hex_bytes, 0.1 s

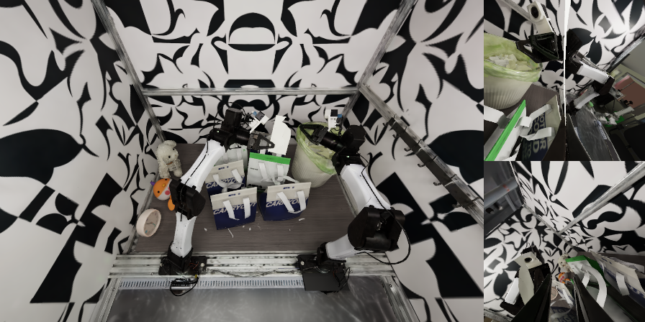R 263 468 559, -80 -5 60, 37 74 56, 32. L 123 489 475, 96 11 -27, -16 -58 -80, 0. Camera 893, 1 78 63, 100 -1 0

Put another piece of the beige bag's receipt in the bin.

79178A8138837857C3A99800800800800800800FFF
